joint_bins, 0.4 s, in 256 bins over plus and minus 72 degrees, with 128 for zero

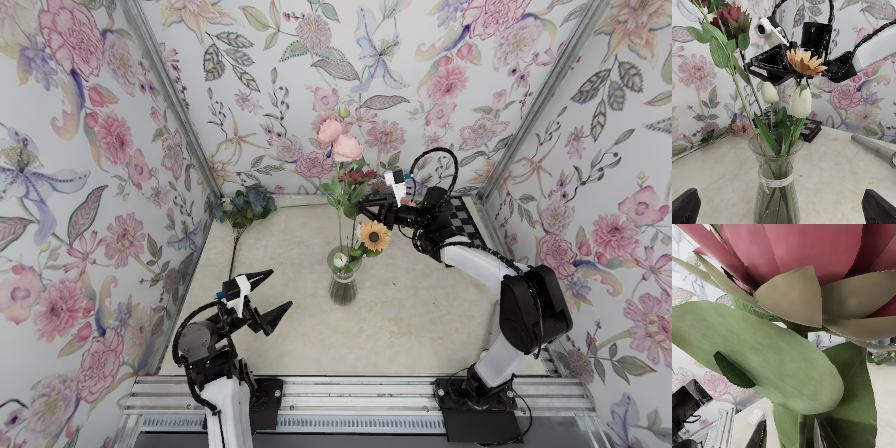R joints 22 98 68 36 -55 35, 384 -6 336, 24 97 5, 85 -18 -49, 26. L joints 23 16 10 33 77 -26, 171 199 285, 57 -82 10, -82 -57 1, 95. Camera -128 62 882, 64 0 -77, 0 -100 0

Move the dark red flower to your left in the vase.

130 130 131 127 129 127 70 128 128 128 128 128 128 255
